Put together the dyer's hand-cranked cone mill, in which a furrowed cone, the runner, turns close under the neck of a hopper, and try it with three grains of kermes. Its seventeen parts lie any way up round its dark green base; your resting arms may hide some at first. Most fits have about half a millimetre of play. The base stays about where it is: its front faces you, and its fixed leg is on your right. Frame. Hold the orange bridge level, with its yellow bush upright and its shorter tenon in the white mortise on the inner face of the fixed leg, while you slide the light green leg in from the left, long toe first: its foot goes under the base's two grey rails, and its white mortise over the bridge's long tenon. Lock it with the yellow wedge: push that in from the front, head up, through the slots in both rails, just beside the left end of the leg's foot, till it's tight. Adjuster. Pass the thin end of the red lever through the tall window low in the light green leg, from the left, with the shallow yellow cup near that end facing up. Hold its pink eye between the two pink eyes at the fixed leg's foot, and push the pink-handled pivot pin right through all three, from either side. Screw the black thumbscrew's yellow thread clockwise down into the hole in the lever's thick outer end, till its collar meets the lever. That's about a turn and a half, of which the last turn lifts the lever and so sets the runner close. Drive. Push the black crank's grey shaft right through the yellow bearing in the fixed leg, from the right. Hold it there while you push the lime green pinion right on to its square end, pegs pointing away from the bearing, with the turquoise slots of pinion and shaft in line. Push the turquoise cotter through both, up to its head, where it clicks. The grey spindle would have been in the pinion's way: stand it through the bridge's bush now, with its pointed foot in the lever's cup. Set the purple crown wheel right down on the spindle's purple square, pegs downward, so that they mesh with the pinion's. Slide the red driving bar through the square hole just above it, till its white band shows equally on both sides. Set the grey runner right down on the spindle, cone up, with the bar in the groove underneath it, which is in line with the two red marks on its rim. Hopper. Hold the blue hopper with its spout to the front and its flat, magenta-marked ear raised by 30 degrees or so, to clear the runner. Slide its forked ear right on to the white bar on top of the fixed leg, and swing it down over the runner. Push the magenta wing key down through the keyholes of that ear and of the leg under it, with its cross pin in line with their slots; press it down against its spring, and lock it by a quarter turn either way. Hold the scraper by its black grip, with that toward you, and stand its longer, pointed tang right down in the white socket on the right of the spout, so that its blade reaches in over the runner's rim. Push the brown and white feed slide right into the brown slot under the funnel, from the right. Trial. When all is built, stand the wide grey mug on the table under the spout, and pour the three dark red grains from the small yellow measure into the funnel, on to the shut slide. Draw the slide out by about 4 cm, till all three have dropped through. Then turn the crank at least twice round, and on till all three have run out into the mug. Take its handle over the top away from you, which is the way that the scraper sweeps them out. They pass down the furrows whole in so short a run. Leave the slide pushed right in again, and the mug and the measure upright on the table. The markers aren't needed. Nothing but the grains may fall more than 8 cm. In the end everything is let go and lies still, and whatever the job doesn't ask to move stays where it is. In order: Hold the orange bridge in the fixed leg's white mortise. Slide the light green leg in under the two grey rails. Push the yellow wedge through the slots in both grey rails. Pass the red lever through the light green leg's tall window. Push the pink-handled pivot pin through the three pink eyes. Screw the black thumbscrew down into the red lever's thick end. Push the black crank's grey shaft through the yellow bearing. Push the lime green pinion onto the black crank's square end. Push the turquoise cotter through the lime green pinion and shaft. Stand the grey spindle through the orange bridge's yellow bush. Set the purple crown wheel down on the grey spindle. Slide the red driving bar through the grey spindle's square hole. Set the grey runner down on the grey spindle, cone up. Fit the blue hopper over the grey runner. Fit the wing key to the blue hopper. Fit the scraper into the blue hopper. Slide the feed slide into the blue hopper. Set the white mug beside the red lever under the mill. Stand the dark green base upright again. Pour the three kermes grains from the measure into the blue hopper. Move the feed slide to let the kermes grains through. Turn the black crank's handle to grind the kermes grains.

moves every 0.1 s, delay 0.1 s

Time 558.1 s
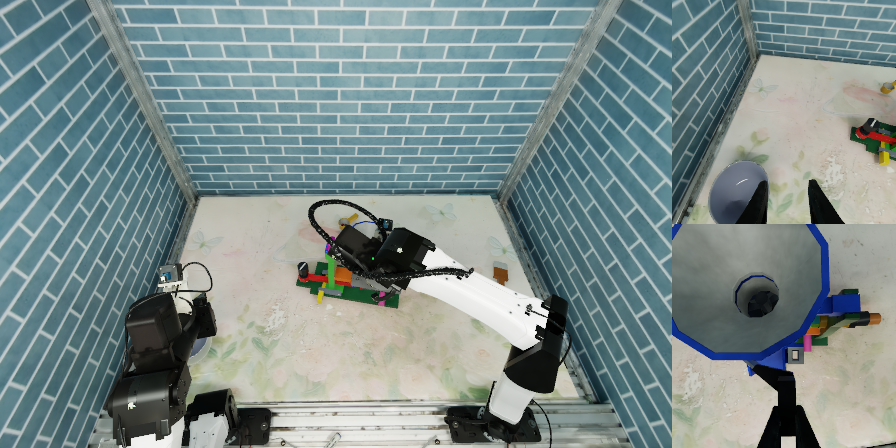C550 R523665350507586551599501483010 L429654330486553584598498518029

R508501498499501496490 L497499503
R504500498 L498498502
L500497501
L501496501
